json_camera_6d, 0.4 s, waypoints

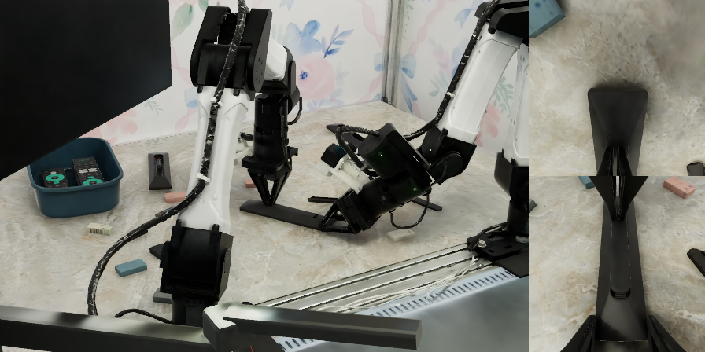R 118 78 1377, -70 40 59, 47 -35 81, 43. L 9 41 1423, -2 92 40, 47 -34 81, 0. Camera 639, 1 -92 -40
{"right": {"position": [0.118, 0.078, 1.377], "rotation": [-0.530, -0.846, -0.058, 0.473, -0.351, 0.808], "gripper": 0.043}, "left": {"position": [0.009, 0.041, 1.423], "rotation": [-0.883, -0.201, 0.424, 0.469, -0.344, 0.813], "gripper": 0.000}}

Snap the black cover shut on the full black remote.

{"right": {"position": [0.118, 0.078, 1.377], "rotation": [-0.530, -0.846, -0.057, 0.473, -0.351, 0.808], "gripper": 0.033}, "left": {"position": [0.030, 0.024, 1.408], "rotation": [-0.876, -0.109, 0.470, 0.474, -0.384, 0.792], "gripper": 0.000}}
